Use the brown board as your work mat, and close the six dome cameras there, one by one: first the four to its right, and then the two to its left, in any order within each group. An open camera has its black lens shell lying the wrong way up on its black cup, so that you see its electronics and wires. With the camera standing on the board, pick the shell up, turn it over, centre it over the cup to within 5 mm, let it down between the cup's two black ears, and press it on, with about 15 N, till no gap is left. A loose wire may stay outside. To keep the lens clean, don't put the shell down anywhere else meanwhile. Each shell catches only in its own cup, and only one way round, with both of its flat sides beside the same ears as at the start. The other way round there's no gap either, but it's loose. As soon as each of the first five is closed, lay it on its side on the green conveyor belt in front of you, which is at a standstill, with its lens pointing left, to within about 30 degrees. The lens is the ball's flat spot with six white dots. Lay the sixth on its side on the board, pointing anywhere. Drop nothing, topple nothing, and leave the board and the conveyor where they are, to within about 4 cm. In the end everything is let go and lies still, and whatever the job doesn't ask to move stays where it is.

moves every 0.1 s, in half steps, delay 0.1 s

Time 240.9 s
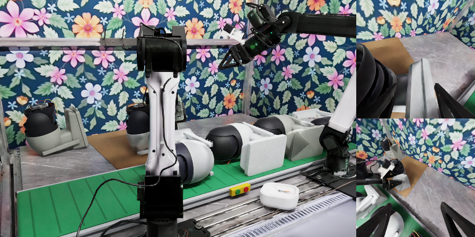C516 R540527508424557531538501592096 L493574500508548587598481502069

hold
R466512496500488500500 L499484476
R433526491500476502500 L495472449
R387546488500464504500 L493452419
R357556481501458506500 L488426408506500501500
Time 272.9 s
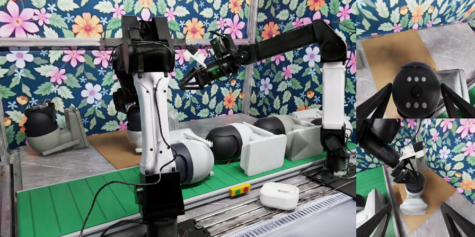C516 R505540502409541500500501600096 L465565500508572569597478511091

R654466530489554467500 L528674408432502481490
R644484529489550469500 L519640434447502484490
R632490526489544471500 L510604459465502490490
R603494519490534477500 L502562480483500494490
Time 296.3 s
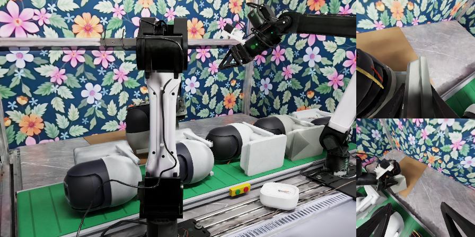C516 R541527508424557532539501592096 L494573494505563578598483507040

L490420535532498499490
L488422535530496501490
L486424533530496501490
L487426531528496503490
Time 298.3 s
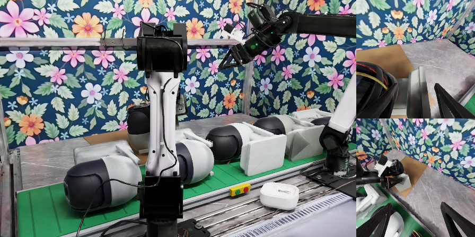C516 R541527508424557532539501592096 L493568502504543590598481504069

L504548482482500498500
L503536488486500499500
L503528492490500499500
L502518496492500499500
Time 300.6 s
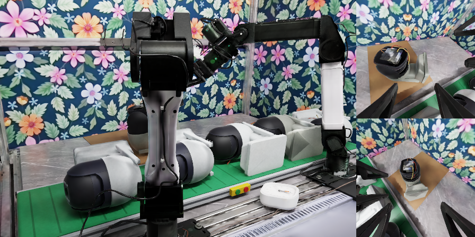C516 R504542498427567513517501598096 L486554477498549587598484511069

R366554492506490499500 L411404406480494516527
R400546499506494499500 L421408411480496516514
R423534502506496501500 L433418412480498516500
R455514503 L456442425481500512500
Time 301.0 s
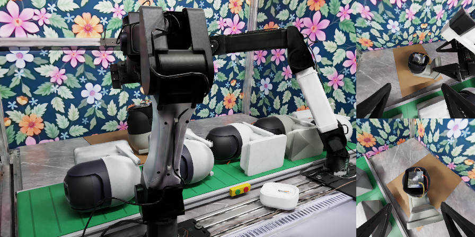C516 R483553496428569508511500599096 L466533463483553583597493524096

R476500503 L473460435483502510500
R486496503 L497484455487506507500
R486494503 L509496471492508503500
R488496503 L514498483496508502500
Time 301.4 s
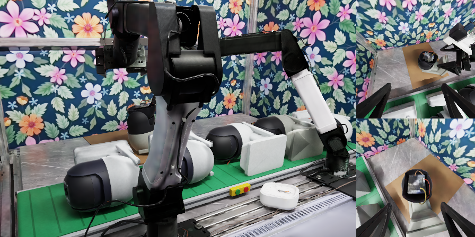C516 R481554496428568509511499599096 L461529457479557580597499526096

R490500501 L511490487500508502500
R494506499 L509486489502506502500
R496508500 L509484491504506502500
L507484493504504502500
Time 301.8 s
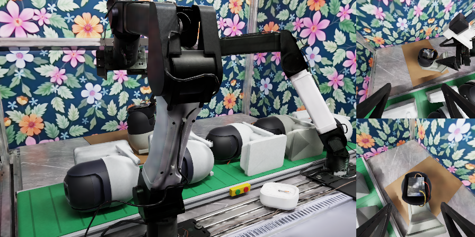C516 R480553496427568510511498599096 L461530456481559578597499524096

L504484496
R500496500 L502492498
hold
hold
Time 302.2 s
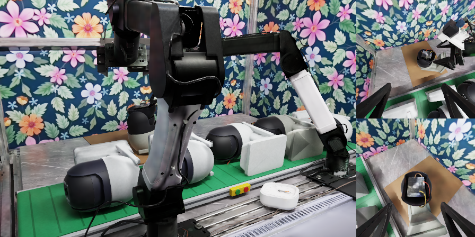C516 R480554496427568510511497599096 L462528455482557580597500523096

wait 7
R485518504
R471538509500502502500
R461548510
R461556510
R473536505
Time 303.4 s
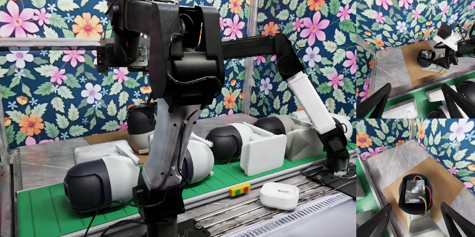C516 R476558497427567510511497599096 L462528455482557580597500522096

R486512503
R494496501
R496494502
R496498502
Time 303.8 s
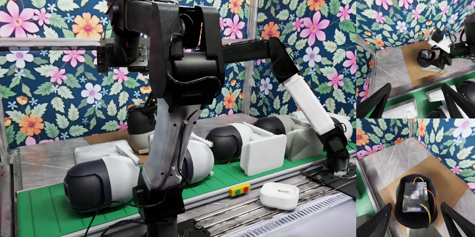C516 R474561498427567510511497599096 L462528455482557580597500522096

hold
hold
hold
R500504500
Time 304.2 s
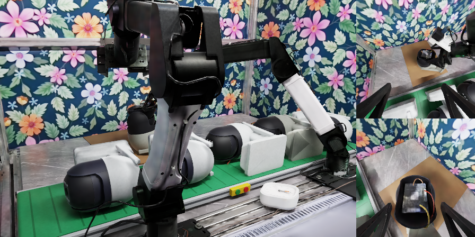C516 R473561498426567510511497599096 L462528455482558580597500522096

R500504500
R500504500
R500504500
hold
hold
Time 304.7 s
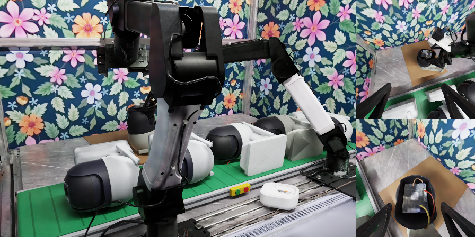C516 R473561498426567510512497599096 L462528455482558580597500522096

hold
hold
R500500500500500498494
R500500500500500500494
R500502500500500498487
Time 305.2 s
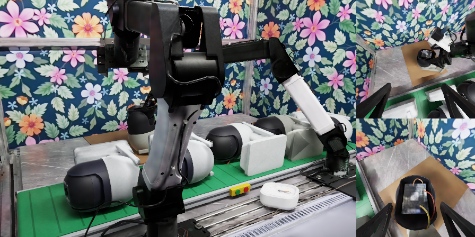C516 R473561498426567511512497599092 L462528455482558580597500522096

R504504498500500498487
R504504498500500498487
R504504498500500498487
R502494500500500504487
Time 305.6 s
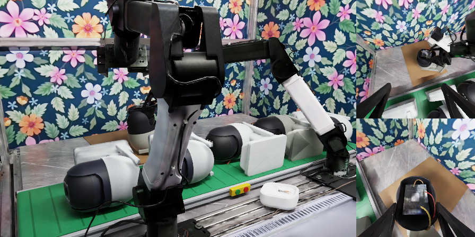C516 R473561498426567511511497599075 L462528455482558580597500522096

R502484502501500508487
R498468502502500516494
R496452502501500524494
R500452500502500520494
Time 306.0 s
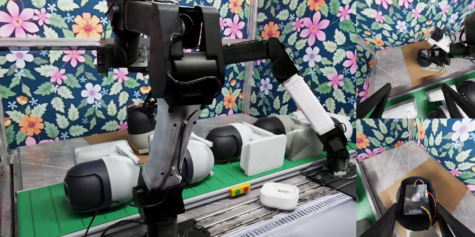C516 R472561498425565511512497599073 L462528455482558580597500522096

R500452502500500518504
R500454502501498514500
R500452500501498514500
R502452500501498514500
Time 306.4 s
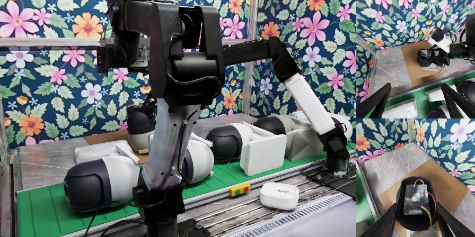C516 R472561498423563511512497599073 L462528455482558580597500522096

R500452500501498514500
R500452498501498512500
R500456498503498512500
R498466498501500508500
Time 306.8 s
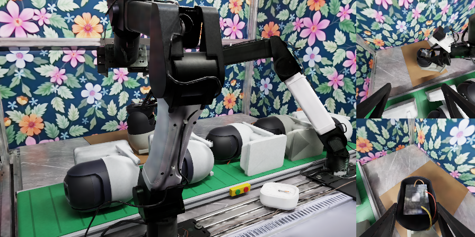C516 R472558497421561511512497599073 L462528455482558580597500522096

R498482500
hold
R498504502
R498504502
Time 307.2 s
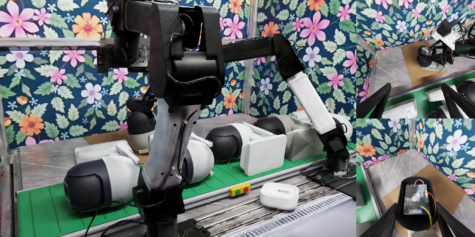C516 R472555497419558511512497599073 L462528455482558580597500522096

R498504500
R498504502
R498504502
hold
R500506500
R500512500
R502514500
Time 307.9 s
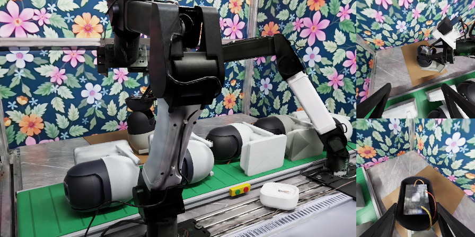C516 R471553497419557511512497599073 L462528455482558580597500522096

R502514500
R496486502503498512500 L497498506502500484500
R490460499503498524500 L495496510503500470500
R486438499500500542500 L494494517505498448500
R486410497496502556500 L499488524507500434500
R490388495488504571500 L507480527508500424500
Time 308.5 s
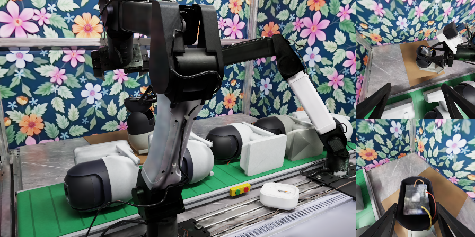C516 R470554497415552510512499599073 L459530456487559580596487526096

R492374497483506581500 L511480527509500418500
R498372496477506588500 L517482528509500416500
R502370496472508592500 L517484530507500414500
R511370495470508595500 L517480532505498412500
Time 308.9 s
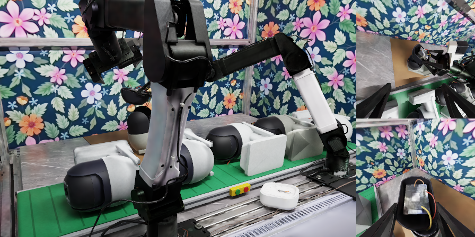C516 R468547495404527510514514598073 L457529461504557582583453529096

R519366492470508597500 L515478534505498412500
R527366489470510597500 L514476536503496412500
R535376490468510597500 L514476536503496414500
R538402484468508589500 L510472541503496416500
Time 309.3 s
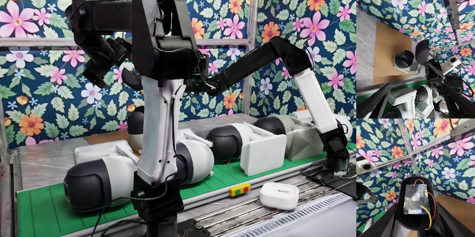C516 R469534495401489513509534594073 L457529466521552583556424533096

R540430484467506581500 L508468541502494420500
R537458492471506563500 L506466543502496424500
R536468498476506552500 L506466541502496428500
R532480503484506535500 L506466541501498430500
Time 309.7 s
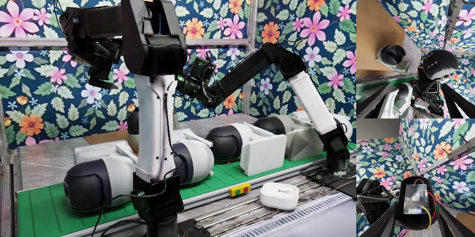C516 R472523492411458517495547588073 L457529473534542584522410536096

R524490505490506521500 L506466541499500434500
R515500506493506511500 L510468541499504436500
R508512503495506506500 L512470541499506438500
R506516503496504502500 L516470540498508439500
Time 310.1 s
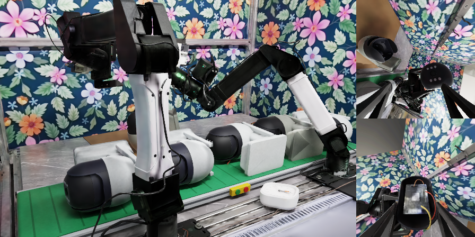C516 R475518492417448520490550586073 L456527478541532585492408538096

R502520500 L522470541498510441500
R500522500 L528474539496514445500
R498522500 L530480537494516447500
R498516502 L529488531493518453500
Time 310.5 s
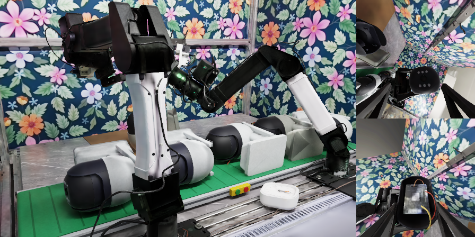C516 R475519492418447522491551586073 L457523484548521585470413539096

R500506500 L527490527494518459500
L522492516497516472500
L519498508496512481500
L514504501495510487500
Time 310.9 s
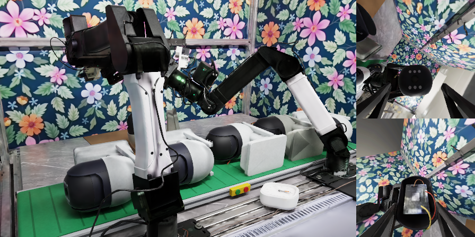C516 R475521492417448523492551585073 L459521488555514583458419541096

L512510501495508489500
L512512501495508491500
L512514501495508491500
L510514501495508493500
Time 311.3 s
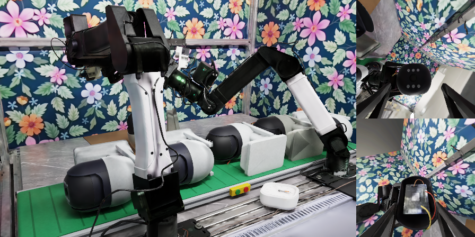C516 R475521492417448523492551585073 L460520488556512582457420542096

L506512501496506496500
L504508500
hold
hold
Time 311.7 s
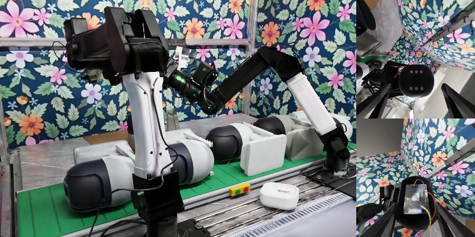C516 R475521492417448523492551585073 L461522489559512580456421544096

hold
hold
hold
hold
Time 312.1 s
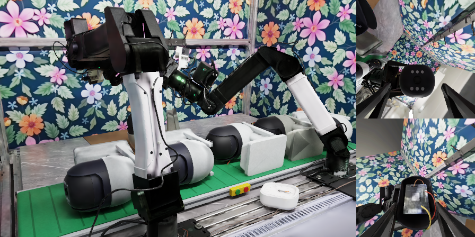C516 R475521492417448523492551585073 L461522488559512580456422545096

hold
L498496500
L509494507502498500500
L519492514
L526490521502498498500
L524492523502498498500
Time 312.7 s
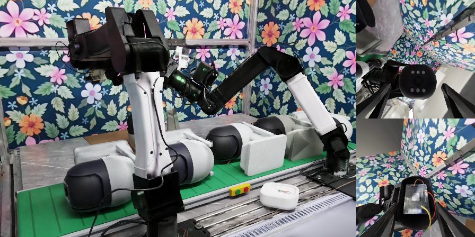C516 R475521492417448523492551585073 L463522490560512579456422545096

L516492518504494498500
L510492517504494498500
L508492515502492498500
L509486513502494500500
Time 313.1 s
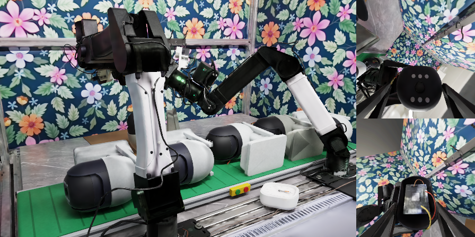C516 R475521493417449523492552585073 L467522492561511578456423546096

L505490509502494500500
L504490504
R500496498 L504490502
R498496498 L504490502
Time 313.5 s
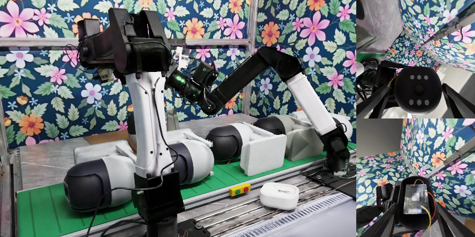C516 R475521493418449524492552585073 L468521493560511579455423545096

R500496498 L502492502
L502492502
L502492500
L500494498
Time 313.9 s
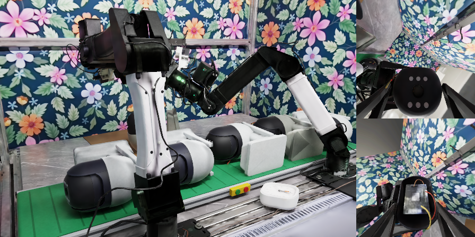C516 R475521493417449523492552585073 L468521494560511579454423545096

L500494498
L500494496
L500494496
L500494496
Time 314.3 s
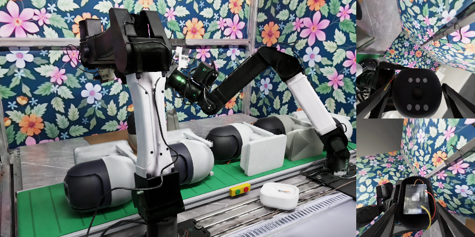C516 R475521492417449523491551585073 L468521494559511580454423544096

L500494498
L500496498
R502498502
R500498502
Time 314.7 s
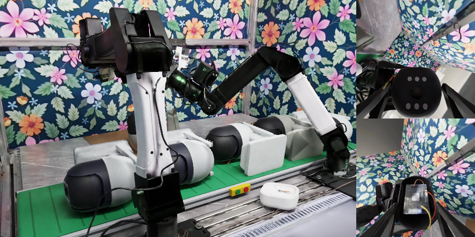C516 R475521492417449522491551585073 L468521494559510580454423544096

L500498500502500502491
L500498500502500502491
L500500500500500502482
L500498500500500502491
L500498500502500502491
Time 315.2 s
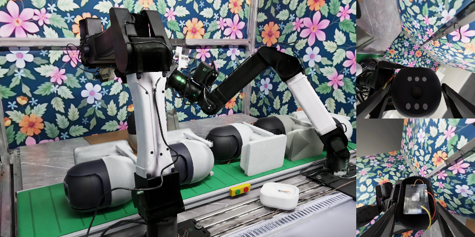C516 R475521492417449522491551585073 L468520494559510580454423544094

L500500500500500502491
R500498502500502500514
R500498502500502500505
R519490508500502500519
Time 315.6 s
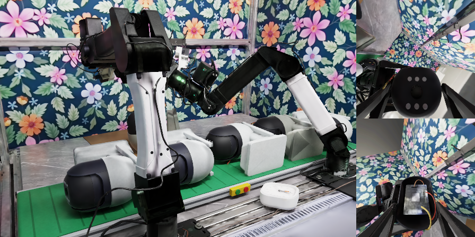C516 R475521492417449522491551585080 L468521493559511580455423544094

R539484514500502500514 L498494502
R546488517505500488510 L495502506506500515490
R543500515508500479500 L491512509511498529490
R528520517514500467500 L487524513517502550490
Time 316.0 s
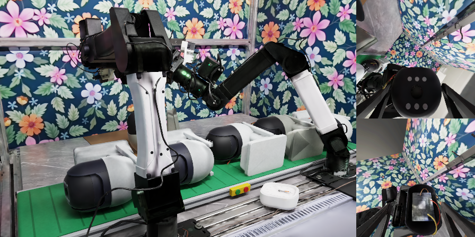C516 R481515492418447522491550586096 L468521493559512580457421543094

R511542511515498455500 L484538514518506562490
R499562506518498446500 L482550518519512570490
R496572504518496440500 L482566518516516574490
R496580504519498438500 L482578516512518574490
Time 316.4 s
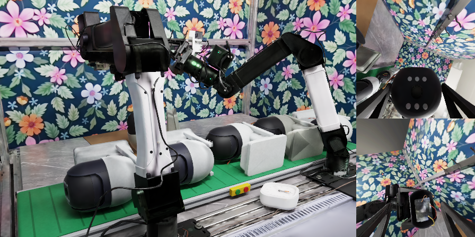C516 R487510494413454519497544590096 L466521495556520581486407533094

R498584504519498436500 L487578513512522576490
R500594504519498436500 L487572509512526576490
R502602504519496434500 L489568507512528576490
R506614503522496430500 L489568505510528575490
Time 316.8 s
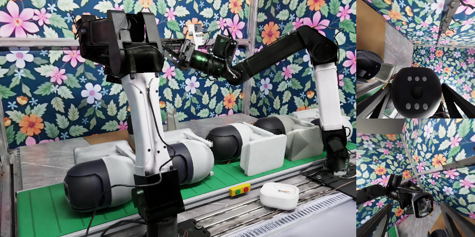C516 R489512494405474515506533594096 L463528497552536577530407523094

R508622501522496428500 L489570505508530575490
R514638499524496424500 L489570507508530575490
R518648498527494420500 L487570507506530577490
R524662499527494418500 L489570507504528575490
